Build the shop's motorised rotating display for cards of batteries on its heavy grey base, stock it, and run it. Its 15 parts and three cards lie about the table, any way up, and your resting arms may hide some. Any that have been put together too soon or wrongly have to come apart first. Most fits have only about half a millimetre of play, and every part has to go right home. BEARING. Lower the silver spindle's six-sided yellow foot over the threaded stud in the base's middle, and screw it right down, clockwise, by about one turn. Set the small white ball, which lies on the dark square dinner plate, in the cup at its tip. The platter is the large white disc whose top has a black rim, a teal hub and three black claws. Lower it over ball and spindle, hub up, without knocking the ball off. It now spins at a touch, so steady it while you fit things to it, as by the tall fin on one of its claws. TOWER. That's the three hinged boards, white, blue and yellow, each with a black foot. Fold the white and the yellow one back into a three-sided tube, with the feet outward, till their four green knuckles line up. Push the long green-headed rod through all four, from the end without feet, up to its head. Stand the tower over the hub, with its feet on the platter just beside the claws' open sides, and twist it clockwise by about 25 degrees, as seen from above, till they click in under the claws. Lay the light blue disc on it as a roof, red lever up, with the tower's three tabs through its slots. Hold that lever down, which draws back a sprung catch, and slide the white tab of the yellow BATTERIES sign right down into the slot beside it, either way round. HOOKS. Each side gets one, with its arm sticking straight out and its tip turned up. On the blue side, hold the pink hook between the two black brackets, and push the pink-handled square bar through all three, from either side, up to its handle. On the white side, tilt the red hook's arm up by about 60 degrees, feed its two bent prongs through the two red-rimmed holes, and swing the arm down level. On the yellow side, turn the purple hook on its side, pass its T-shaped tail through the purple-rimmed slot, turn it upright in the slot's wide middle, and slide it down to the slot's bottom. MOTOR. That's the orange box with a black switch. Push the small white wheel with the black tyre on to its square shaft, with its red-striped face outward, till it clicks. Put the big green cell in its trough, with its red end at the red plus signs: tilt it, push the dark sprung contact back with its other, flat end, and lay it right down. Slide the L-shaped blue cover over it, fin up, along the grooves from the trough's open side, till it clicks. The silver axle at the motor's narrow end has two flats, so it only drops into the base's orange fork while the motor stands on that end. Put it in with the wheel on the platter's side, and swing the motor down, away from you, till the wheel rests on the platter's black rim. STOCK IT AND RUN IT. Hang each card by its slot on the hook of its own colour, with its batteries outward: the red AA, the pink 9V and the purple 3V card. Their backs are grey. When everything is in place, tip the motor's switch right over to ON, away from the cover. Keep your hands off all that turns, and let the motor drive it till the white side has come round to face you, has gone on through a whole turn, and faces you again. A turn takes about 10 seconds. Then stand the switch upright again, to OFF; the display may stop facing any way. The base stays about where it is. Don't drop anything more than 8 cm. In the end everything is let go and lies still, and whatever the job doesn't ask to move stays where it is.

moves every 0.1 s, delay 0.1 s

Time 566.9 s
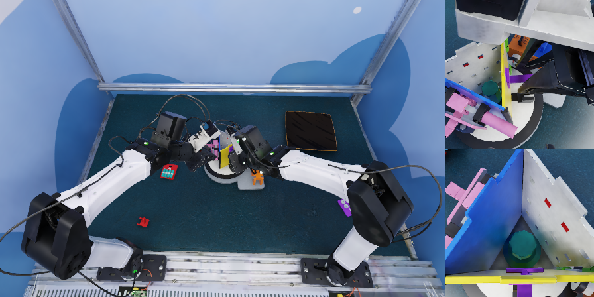C554 R507680371463574557585503552025 L490665364566567535546500411029

R515489480510501507500
R513493484510501506500
R507493492509501506500
R502496500507502504500
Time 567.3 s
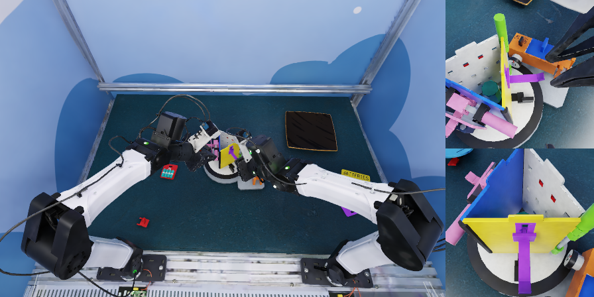C554 R512675364459567562585503553025 L490665364566567535546500411029

R501502502504501502500
R501505502
R502506501
R503508500
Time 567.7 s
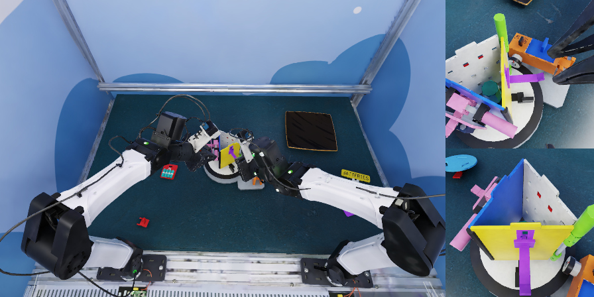C554 R511673364457562565585503553025 L490665364566567535546500411029

R503508500
R502507500
R501503501
R500502501
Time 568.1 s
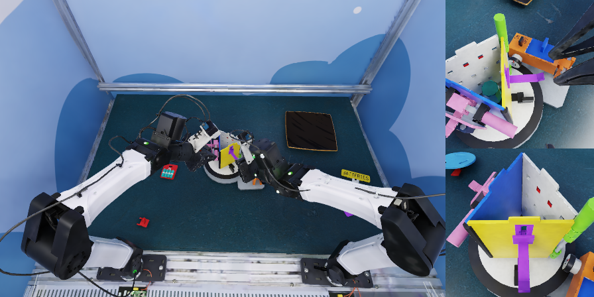C554 R512674364457562566585503552025 L490665364566567535546500411029

R501503501
R501503500
R501503500
R500503500
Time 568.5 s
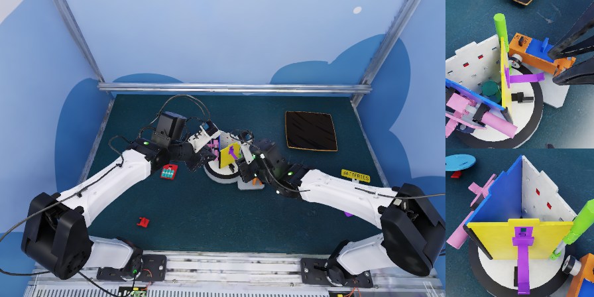C554 R512674364457562566585503552025 L490665364566567535546500411029

R500503500
R500503500
R500503500
R500503500
R500502500
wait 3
R506500499498503501500 L503505495502500496500
R513501499496506501500 L505510491505500492500
